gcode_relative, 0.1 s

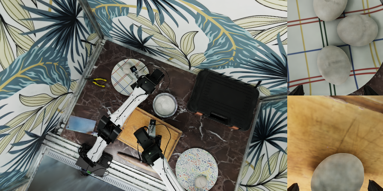R 244 64 53, 18 6 -98, 25 -97 -2, 82. L 509 244 74, 22 36 -90, 86 -51 1, 77. Camera 331 141 909, 14 6 -99, 42 -91 0

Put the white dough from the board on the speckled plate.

T1 G91 G1 X0.0 Y0.0 Z0.0 A0.1 B-0.1 C0.0 S82.9
T2 G91 G1 X0.0 Y0.0 Z0.0 A0.0 B0.0 C0.0 S78.1
